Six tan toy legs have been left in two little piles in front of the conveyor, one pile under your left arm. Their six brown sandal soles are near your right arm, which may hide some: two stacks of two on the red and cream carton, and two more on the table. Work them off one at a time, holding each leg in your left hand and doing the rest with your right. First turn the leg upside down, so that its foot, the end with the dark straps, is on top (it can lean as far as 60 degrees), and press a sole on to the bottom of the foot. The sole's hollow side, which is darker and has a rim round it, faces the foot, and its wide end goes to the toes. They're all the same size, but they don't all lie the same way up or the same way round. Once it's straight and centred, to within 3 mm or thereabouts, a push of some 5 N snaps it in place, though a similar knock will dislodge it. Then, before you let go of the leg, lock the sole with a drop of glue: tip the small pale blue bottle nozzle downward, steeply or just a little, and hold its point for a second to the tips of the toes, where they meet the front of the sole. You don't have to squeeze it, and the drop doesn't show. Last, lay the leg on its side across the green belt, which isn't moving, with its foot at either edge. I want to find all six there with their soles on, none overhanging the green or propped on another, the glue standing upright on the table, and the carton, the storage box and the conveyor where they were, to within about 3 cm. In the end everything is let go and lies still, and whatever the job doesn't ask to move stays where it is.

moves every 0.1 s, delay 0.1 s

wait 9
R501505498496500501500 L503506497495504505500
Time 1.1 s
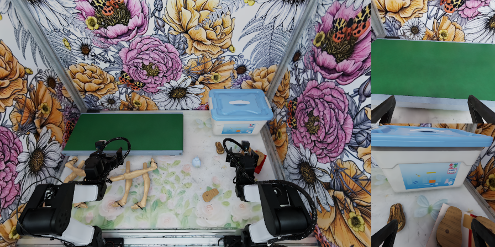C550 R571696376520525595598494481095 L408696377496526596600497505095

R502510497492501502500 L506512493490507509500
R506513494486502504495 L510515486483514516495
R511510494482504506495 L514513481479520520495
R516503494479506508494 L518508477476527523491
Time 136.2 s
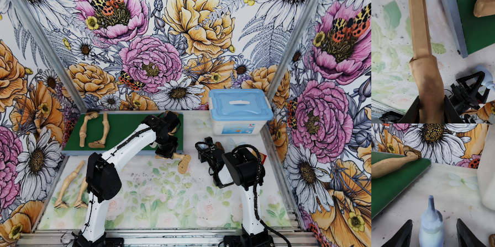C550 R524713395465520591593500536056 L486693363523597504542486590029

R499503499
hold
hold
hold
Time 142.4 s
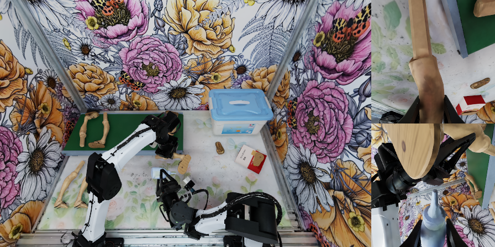C550 R477671333462490592462592494029 L486693363523597504542486590029

hold
hold
hold
hold
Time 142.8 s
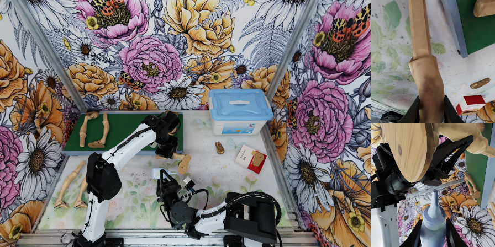C550 R477672333462490592462592494029 L486693363523597504542486590029

R501500500
R502500500500499500500
R505501502
R507502503
R509500504
R509498504
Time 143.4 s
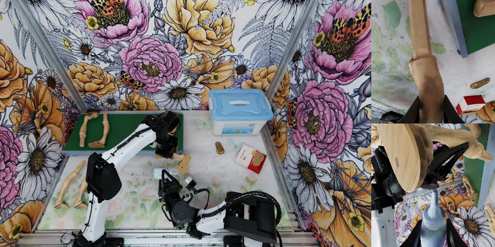C550 R479674334461491592465593494029 L486693363523597504542486590029

R508494504500500502500
R507491504
R505488502501500503500
R504490501
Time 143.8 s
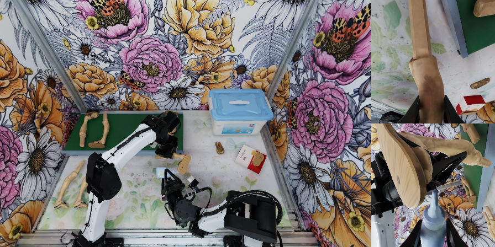C550 R481675336462492592465593494029 L486693363523597504542486590029

R503492500
R502492500
R502492500
R502492499
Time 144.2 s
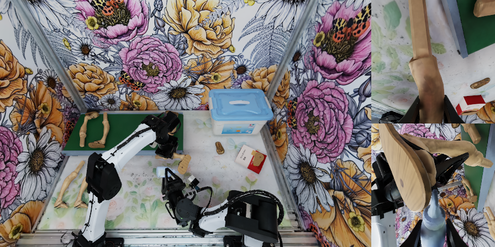C550 R481675336462491592465593494029 L486693363523597504542486590029

R502492499
R502493499
R501496500
hold
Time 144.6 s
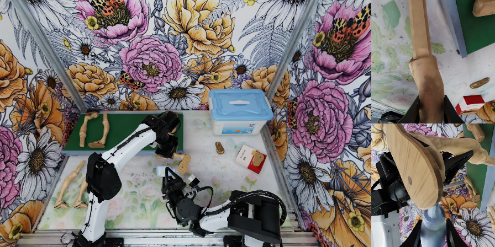C550 R482672336462490592463593495029 L487693363524597504542486590029

hold
hold
hold
hold
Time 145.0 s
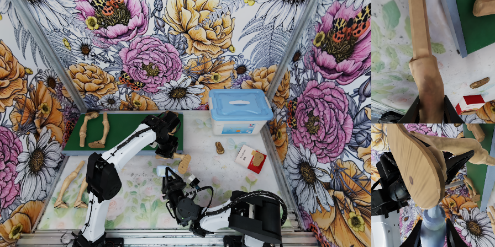C550 R482672336462490592463593494029 L487693363524597504542486590029

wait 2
R499500499
R497501499500501501500
R492501494500502500500
R487501490499503500500
R482496482498502504500
R479492475497499507500
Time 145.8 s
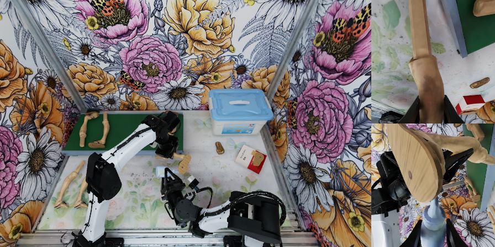C550 R480672335462490592463593494029 L487693363524597504542486590029

R490484476498498509500 L493497505503505503490
R502477480499497510500 L485494510507509506490
R520468495506502500500 L471487520513515510490
R533463507512505490500 L457483531518519512490
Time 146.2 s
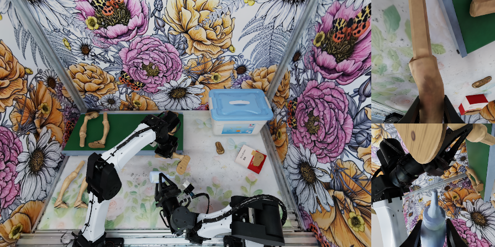C550 R477666328460488591456590492029 L485692364522597505548485586029

R536469520518511474500 L444481543521521514490
R533474529521515463500 L438480551523523515490
R526479532522517455500 L437491555521524515490
R522483531522517451500 L439502556518526516490
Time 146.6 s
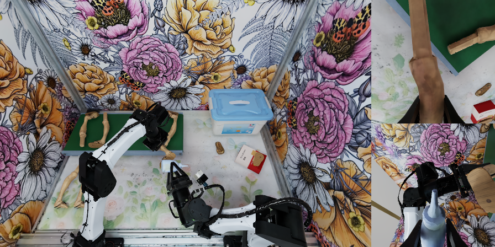C550 R490655335469480593474596512029 L469688375512598517565479573029

R521487533521517449500 L440513557516526517490
R521488535521516449500 L439521558514526519490
R524493539519514451500 L438525559513526521490
R526497542518511452500 L437528561512527523490
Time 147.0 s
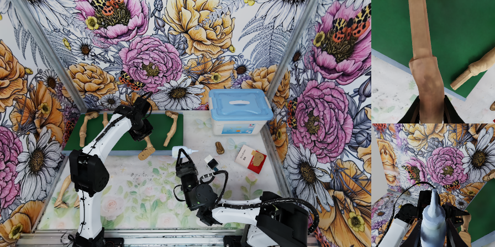C550 R501651350479475595531590531029 L446689392503595531584480551029

R529510544513507457500 L435526561512526524490
R529520545509503461500 L435521562514526525490
R526538544502498466500 L437517560514523524490
R523552543496494470500 L439515558514520523490
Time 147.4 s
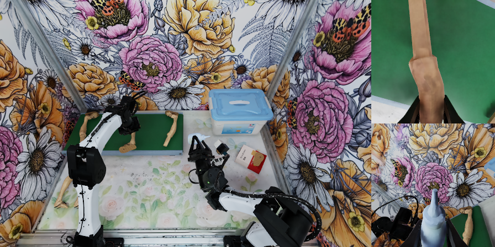C550 R515654365482474595564570531029 L428696405494592538595493532029

R517564538491492470500 L451520548510514519490
R513569535488491470500 L460523540508510515490
R504574533488491465500 L476523530507506510490
R499577532489491460500 L486522524506503506490
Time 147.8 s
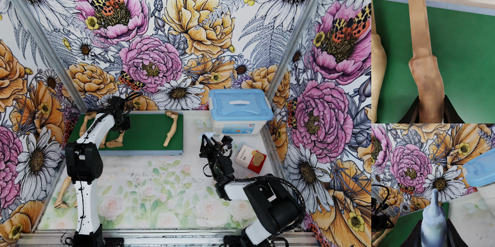C550 R526673379476491597583550525029 L413702415486589544598506518029

R492572533493490458500 L493523517505501504490
R489564533496489458500 L494527513502500503490
R488550528500490466500 L494528509501499503490
R489541523502492473500 L494525508500499503490
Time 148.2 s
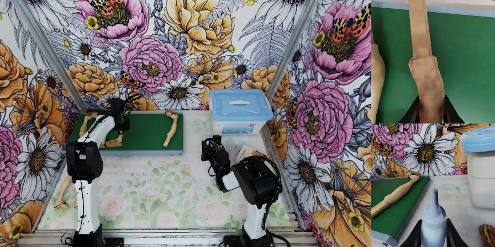C550 R526700390469517594595513529029 L412706417486588546599508515029

R492530515503494484500 L493520508501499503490
R494522512503496491500 L493515509502499503490
R496515508504498497500 L494514509502498502490
R496510508504499499500 L494514508502498502490
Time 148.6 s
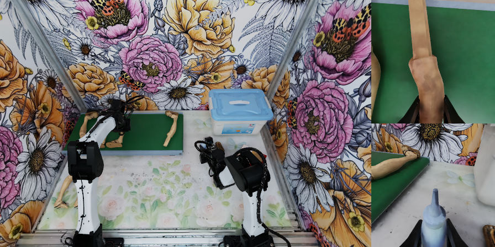C550 R524712393468524591594500534029 L412707417486588546599509515029

R497505507504500501500 L494514508502498502490
R497502507504500501500 L494514508502498502490
R497499506504500501500 L494512506
R498499505504500501500 L495508504
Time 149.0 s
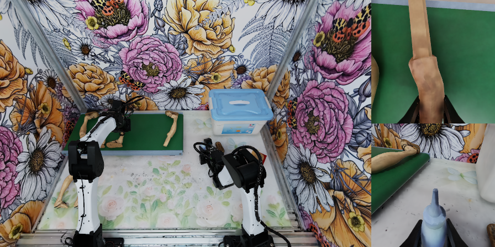C550 R524714393467524592594499534029 L411710418484587546598510515029

R498499504503500501500 L496502503
R498499504503500501500 L498498503
R498499504503500501500
R498499504503500501500
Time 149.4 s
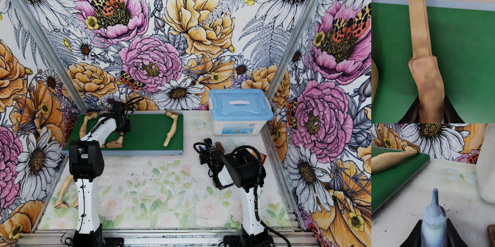C550 R524714393467523592594499534029 L410710419483587547598510517029

R498499504
R499499502
hold
hold
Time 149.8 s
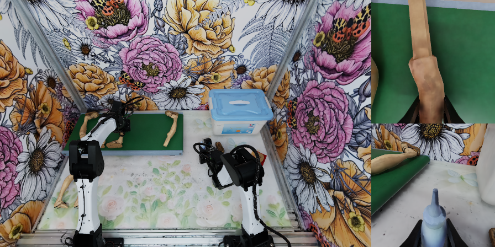C550 R524714394467521592594498534029 L410711419483587547598510517029

hold
hold
hold
hold
R500500500500500500526 L501500499499500500530
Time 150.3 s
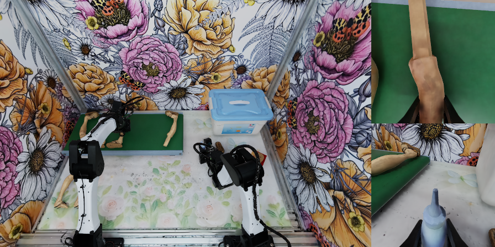C550 R524714394467521592594498534029 L410711419483587547598510517029

R500500500500500500526 L501500499499500500530
R500501500500500500515 L501500499499500500525
L501502498
L500503497
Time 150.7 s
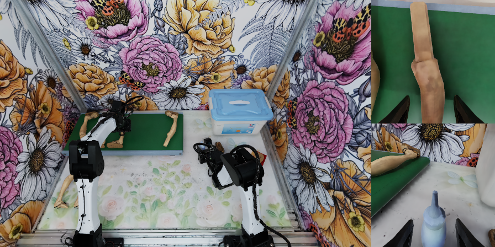C550 R524713394467520592594498534054 L410710420483586548598510517058

L500503498
R501498496 L500498496
R502494493501500501500 L501494494
R508495481499501501500 L501482491499500500500
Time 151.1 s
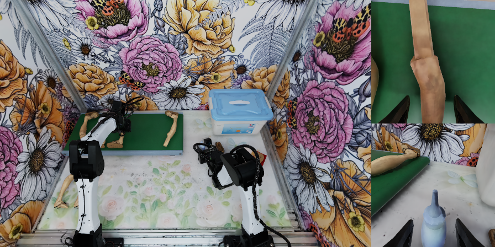C550 R524714394467520592594498534054 L410711419483587546598511516058

R513496470497501500500 L502471487
R523495465491504500500 L500459479500503500500
R531491469488508500500 L499447475502506499500
R543491475482513500500 L492445462503509498500
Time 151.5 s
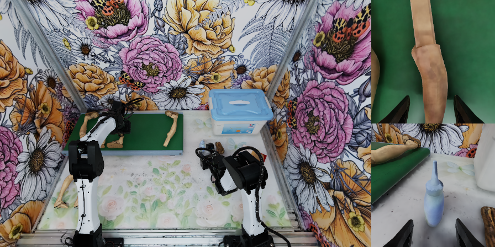C550 R527715385468527591594499533054 L410709415483589542598512515058

R551500477475517500500 L487454451501512497500
R557508477469520500500 L478472437499514496500
R559515474465521500500 L473484433498515495500
R560518472463522500505 L474492430500516494500
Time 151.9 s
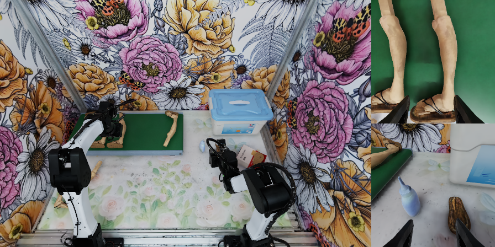C550 R542707382481539590598504518054 L404699398487591540599511507058

R560514472462523501505 L477492433503517493500
R563511468461525503500 L479492435506518493500
R565508464460526504500 L480493437509519494500
R568505460458528505500 L481497437511520495500
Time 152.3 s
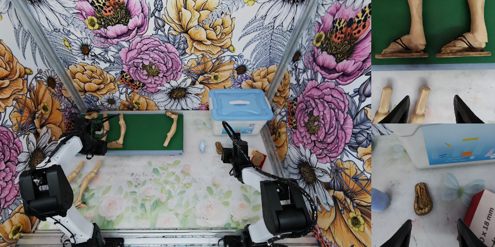C550 R561705380500563577599509493058 L392700372496593537600505497058

R569502456456530506500 L483501436512521495500
R566499459459529507505 L483503437514521496500
R561503459461527508505 L484505438516520497500
R544507462468520507500 L486506444517516498500
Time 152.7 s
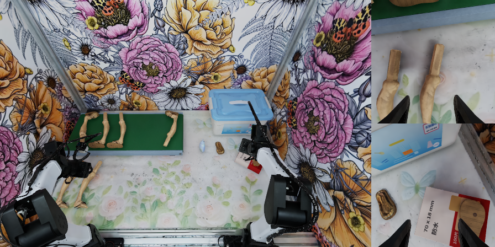C550 R585699379515583553592508462061 L381703348505591541599501487058

R530505467475515505500 L488507450516512499500
R512505471482508504500 L494504466514508500500
R503504476488505502500 L499501478511505500500
R499504480491503502500 L506497492510506499500
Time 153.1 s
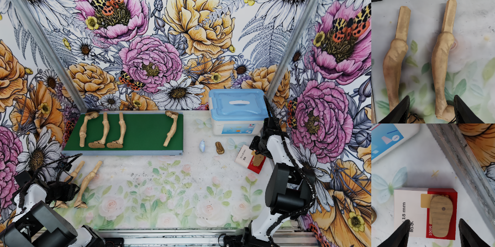C550 R595699375517592535586503448062 L373707330506587548599500486058

R500503483493503501500 L509495500508506499500
R501502486494502501500 L511495503507505499500
R501501487495502500500 L512496503506504498500
R501501490496502500500 L511496503506503498500
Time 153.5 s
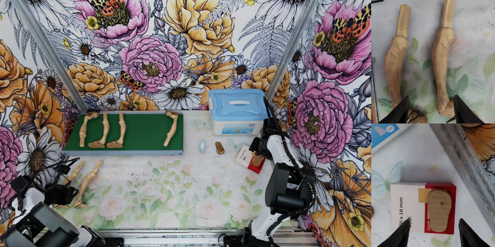C550 R594700372516594530585502447062 L373707328507586550599502483058

R501499493 L511496503506503498500
R501499496 L509496503505502498500
R501498499 L505496503504501499500
R501497500 L502498502
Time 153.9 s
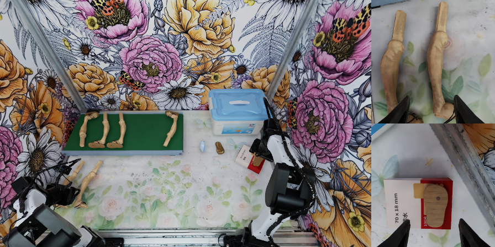C550 R595701370517595527584500446062 L375707329509584554598501481058

R500497501
R500497501
R500497502
R500497502
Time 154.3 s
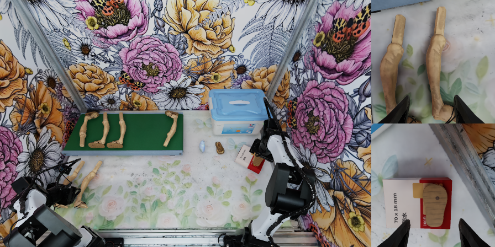C550 R595700370517595527584500446062 L375706329510583555598501481058

R500497501
R500498501
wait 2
R502502506502499499500 L495501505501499502500
R505504511504499499500 L492502512502497503500
R508514514504499499500 L494508521502498503500
R509524514 L497514528502498502500
R507533509498499501500 L502522528500499501500
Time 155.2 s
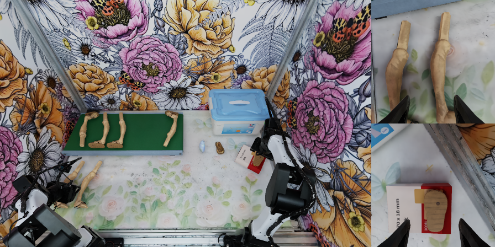C550 R597699373519593531584502445062 L375707333508581558598504481058

R503542502495499502500 L503525526499499500500
R499539497493498502500 L501524521
R497532495494498502500 L498522517499498501500
R497523496496498502500 L498520512498498502500
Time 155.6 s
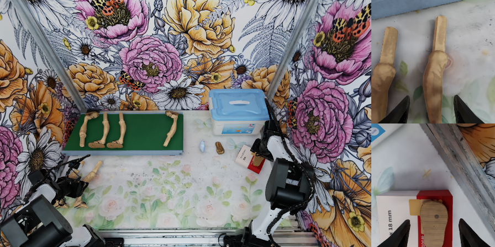C550 R598706375519593530583501445062 L378714340511581557598502478058

R497520496496498502500 L498519509498498501500
R497520495496498502500 L500516506497499501500
R497519495496498502500 L500513503497499500500
R497519495495498502500 L499509502497499501500
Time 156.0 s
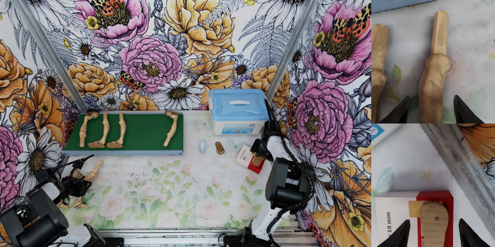C550 R599706375519593531583501445062 L379719342512582556598501478058

R496519495495498502500 L498507500497498501500
R497517495496498502500 L499506500497499501500
R497511496497499501500 L499506499497499501500
R498504499 L499506499
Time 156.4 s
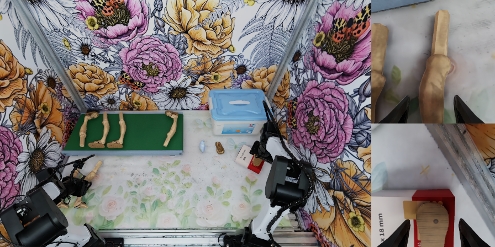C550 R598711373518595527584500446062 L379719342511582556598501479058

R499499502 L499506499
R499499502 L499505499
L499503500
L499502500
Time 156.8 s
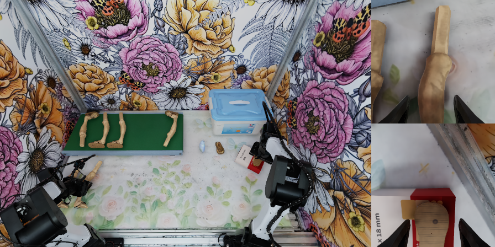C550 R598711373518595527584500446062 L379721342511583555598501479058

hold
hold
hold
hold
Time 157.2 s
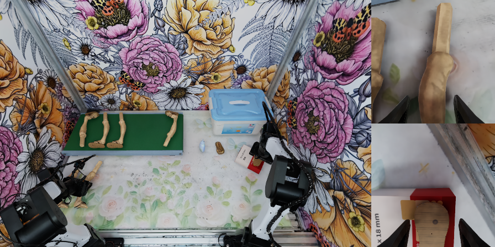C550 R598711373518595527584500446062 L378721342510583554598501479058

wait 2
R501499501501500500495 L501499500500500499460
R501499501501500500495 L501499500500500499460
R500499501501500500494 L501499500500500500462
R500499501500500500494 L501500500500500500472
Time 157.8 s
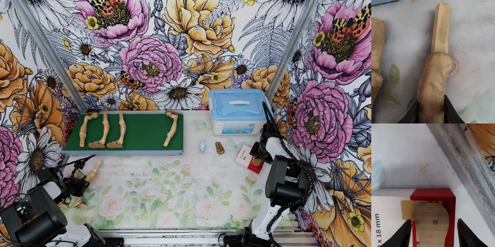C550 R598711373518595527584500446058 L378721342510583554598501479029

R500499500500500500494 L500499500500500500472
R500499500500500500494 L500499500500500500472
R500499500500500500494
R500499500500500500494
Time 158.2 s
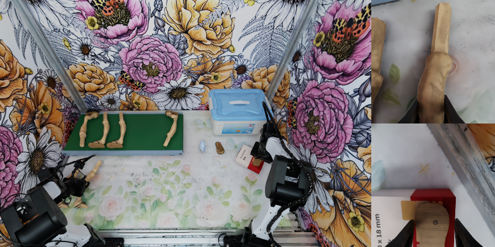C550 R598711373518595527584500446049 L378721342510583554598501480029

R500499500500500500494
R500499500500500500494
R500499500500500500494
R500499500500500500494
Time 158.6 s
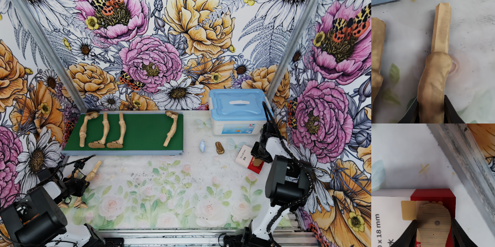C550 R598711373518595527584500446043 L378721342510583554598501480029

R500499500500500500495
R500499500500500500495
R499497498499500501507 L502497498500500499490
R499494496 L504494495499501498490
R493486497499500503500 L505484492498498496490
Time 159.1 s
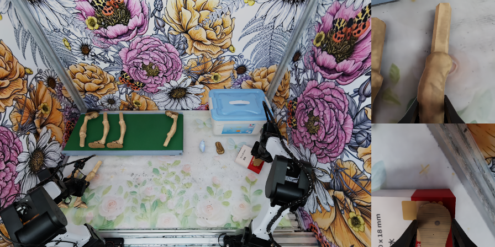C550 R598711373518595527584500446043 L379721342510583554598501480029

R487478498500499504500 L506475490497495494490
R470469499503497508500 L510466494495487488490
R454464499506496511500 L515463497494480483490
R433460497508493514500 L529469500488473476490
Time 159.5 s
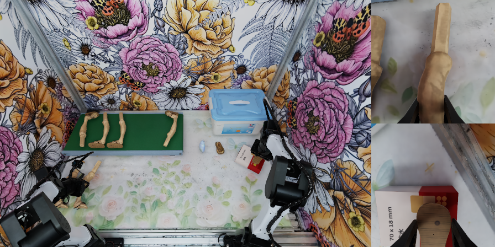C550 R593705374512595528585504448043 L381713340514585551599491488029

R423459496509491516500 L542476500483469471490
R418461494507490518500 L548481501478466470490
R418464492505490519500 L548482501476463471490
R419465492503490520500 L546482502474462475490
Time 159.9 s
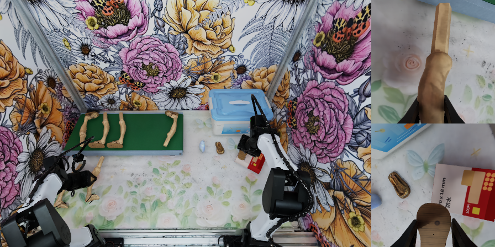C550 R571695374496593535589519458043 L395707341524588542594468513029

R419463493503490520500 L545483503472461477490
R419461493502490520500 L545485503470460481490
R419460492501489520500 L544487502468459483490
R419460491500488521500 L544487501467459487490
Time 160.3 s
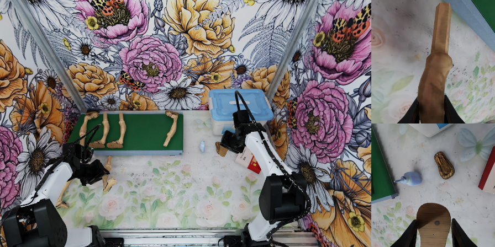C550 R542683373473589536588538473043 L414701344533591526573458554029

R420463490498488521500 L543486501466458490490
R420468490494487520500 L543486502466458495490
R420472490492486519500 L544486501465457498490
R420473489490486518500 L544486500465457503490
